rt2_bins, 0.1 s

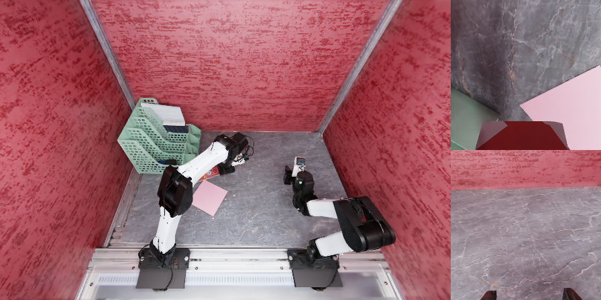R 384 -281 122, 95 -9 -30, -9 -100 3, 45. L 361 73 151, 26 14 -95, -89 -34 -30, 44. Camera -122 68 890, 63 -1 -78, 0 -100 1

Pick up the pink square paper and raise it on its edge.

0 121 150 129 137 141 126 140 138 140 138 129 127 105 255
